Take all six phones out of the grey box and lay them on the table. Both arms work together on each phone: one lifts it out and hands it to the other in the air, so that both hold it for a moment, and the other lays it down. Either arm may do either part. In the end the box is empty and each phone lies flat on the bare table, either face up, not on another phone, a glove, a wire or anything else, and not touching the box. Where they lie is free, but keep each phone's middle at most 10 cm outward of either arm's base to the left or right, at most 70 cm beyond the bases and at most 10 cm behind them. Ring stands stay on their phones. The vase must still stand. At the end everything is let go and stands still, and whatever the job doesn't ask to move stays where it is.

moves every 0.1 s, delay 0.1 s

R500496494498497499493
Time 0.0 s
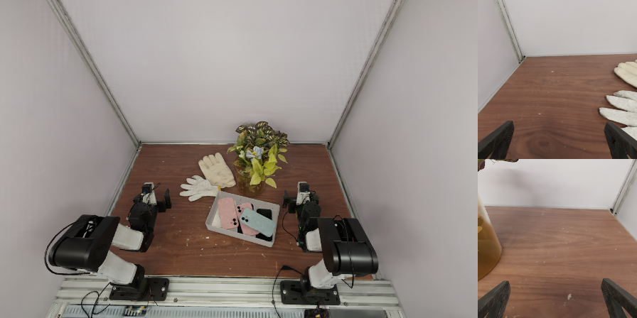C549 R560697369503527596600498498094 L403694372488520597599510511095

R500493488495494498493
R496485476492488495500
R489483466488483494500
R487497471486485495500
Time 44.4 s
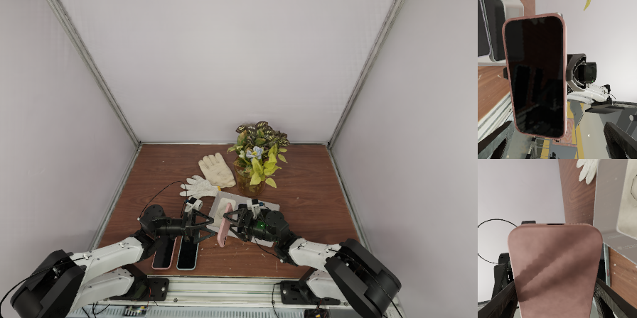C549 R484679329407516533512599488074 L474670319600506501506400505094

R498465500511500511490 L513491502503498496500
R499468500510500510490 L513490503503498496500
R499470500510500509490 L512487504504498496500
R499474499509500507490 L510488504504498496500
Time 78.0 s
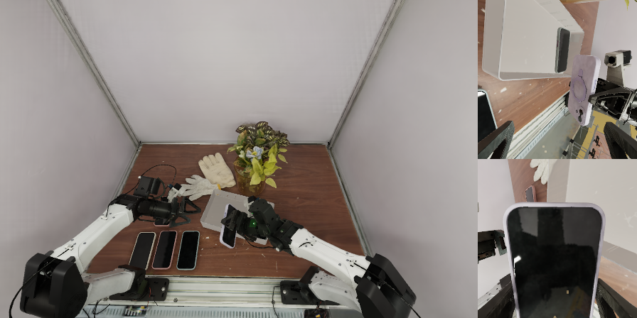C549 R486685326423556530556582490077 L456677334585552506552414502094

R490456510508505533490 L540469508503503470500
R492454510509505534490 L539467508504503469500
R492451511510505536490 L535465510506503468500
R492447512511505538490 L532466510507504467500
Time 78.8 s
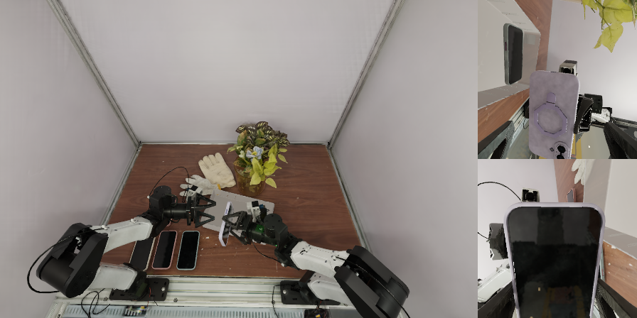C549 R483680327409519536516598489077 L474676337599514504513402512094

R499462508509503514490 L516467500512502489500
R500470508507503510490 L514475502510501493500
R500477507506503508490 L514481504508500495500
R500480507505503506490 L514484505508500496500
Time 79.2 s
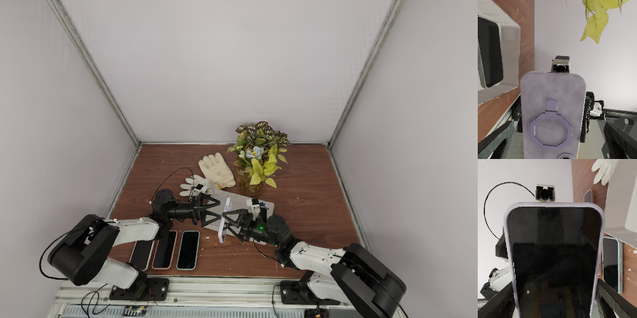C549 R483674327408509537507600494077 L479672335600505502505400508094

R500483507505503505490 L513484506508500496500
R500487506504503504490 L512484506507500496500
R500489506503502503490 L510486506507499497500
R500492505502502502490 L510488505507499497500
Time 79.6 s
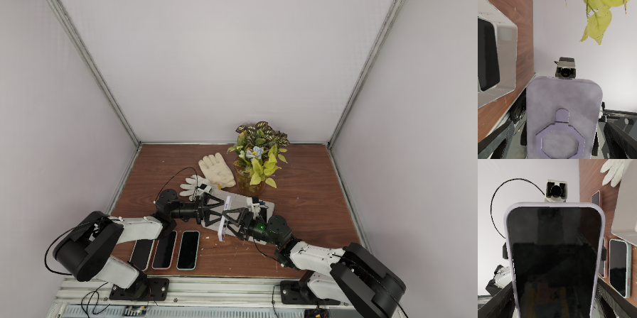C549 R483671328408504538503600497077 L482672336600505502505400508094

R500495504 L509490505507500497500
R499497502 L507490505507500497500
R499497501 L505488505508500496500
R498497500 L504488503507500497500
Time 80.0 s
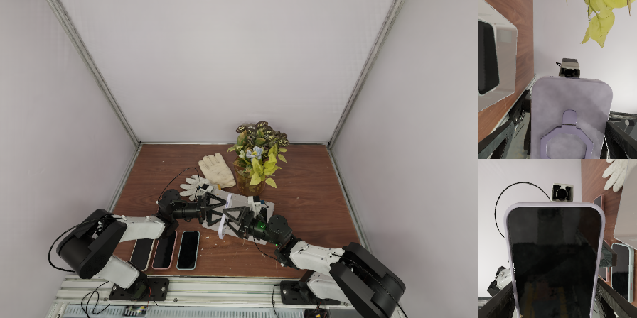C549 R483670329408503540502600498077 L484672336600505503505400507094

R498498499 L504488502507501497500
R499499498 L503489502506501497500
R499499498 L503490501505501498500
L503491501505501498500
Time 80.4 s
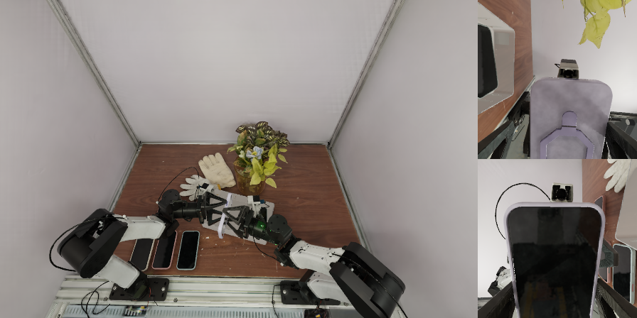C549 R483670329408502540502600498077 L484671337600504503504400506094

L502492501504501498500
R501502499 L500494501504501499500
R501502499 L500496500503501499500
R501502499
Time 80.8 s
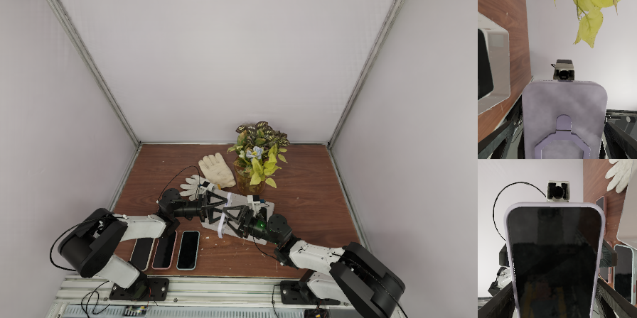C549 R483669330408502540501600498077 L485670337600502503502400503094

R500502499
R501502499
R501502499
R501502499
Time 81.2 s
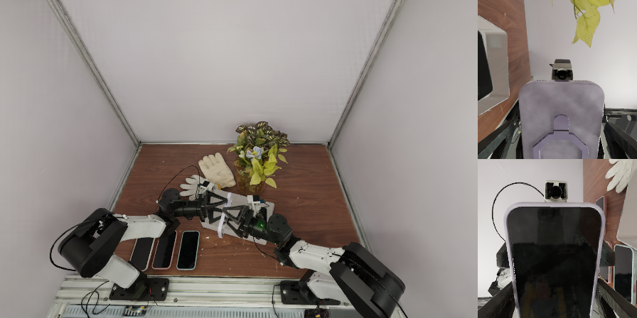C549 R483669330408502540501600498077 L485669337600502502502400501094

R500502499
R500502499
R500502499
R501502499 L500501500500499500460
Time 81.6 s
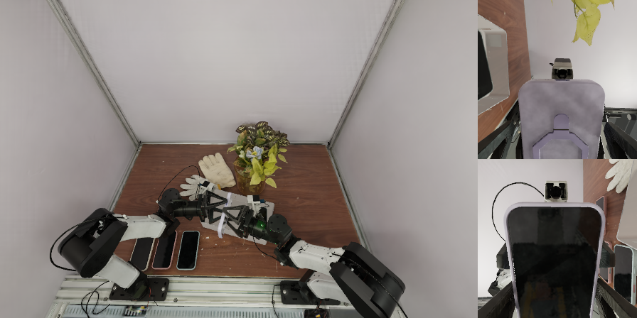C549 R483669330408502540502600499077 L485669337600502502502400501094

R501502499 L500501501500499500460
R501502499 L500501501500499500460
L499501501499499500460
L500501501499499500460
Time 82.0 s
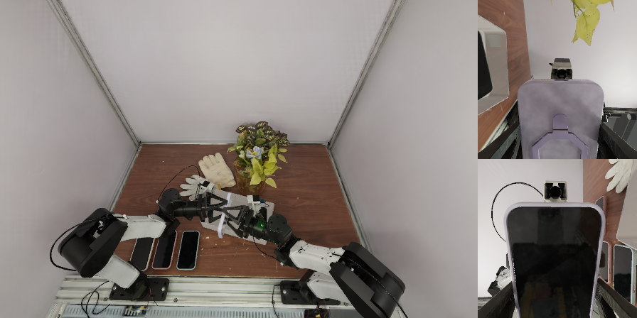C549 R483669330408502540502600499077 L485669337600501502501400501076

hold
hold
R500501499499500500518
R500501499499500500518
R505501498499500500517 L492501500
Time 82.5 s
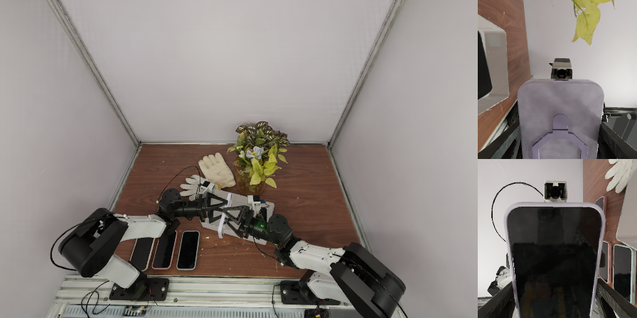C549 R483668329408500540500600500092 L485670337600502502502400501076

R509507497 L485499499
R514510495497501494500 L473500500500500504490
R518510495496502490500 L464500502501500507490
R516520496493503482500 L461497502504501513490
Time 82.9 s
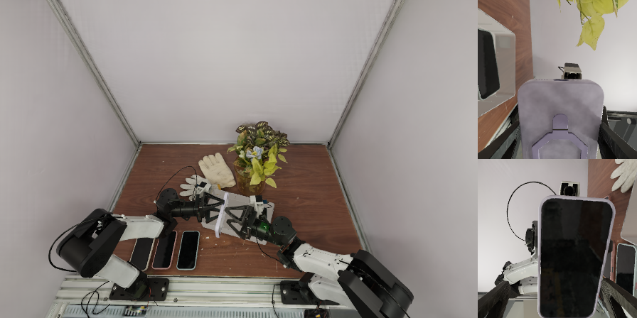C549 R486666327408498540499600503094 L480671339600504505504400504076

R512537498489505473500 L462500501504502519490
R506549502485506466500 L464505504503504523490
R506554506485507463500 L463511505501504525490
R508556507485508464500 L459518503498504525490
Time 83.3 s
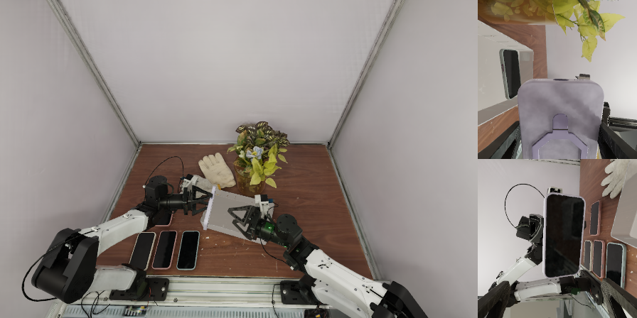C549 R489665326410511543513599502094 L469669345597520511521402497076

R512555507487508465500 L456520501497504524490
R513549506488507470500 L461518498496504520490
R514543506490507472500 L462517495496505518490
R515538506491506474500 L464513494497505516490
